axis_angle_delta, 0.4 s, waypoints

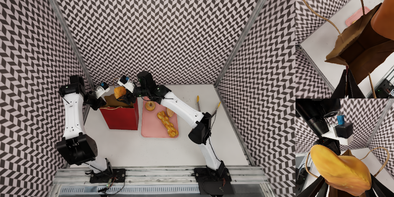R 347 217 330, 15 93 -34, 99 -16 1, 72. L 332 324 270, 42 -37 -83, -69 -72 -3, 2. Camera -131 62 879, 63 1 -78, -1 -100 -1

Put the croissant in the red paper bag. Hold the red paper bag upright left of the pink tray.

right position: 0.7 0.8 -2.9; rotation: -0.88 0.44 -0.20 2.5; gripper: 8.4
left position: -0.2 0.1 -0.2; rotation: 0.05 0.97 0.24 0.8; gripper: 0.1
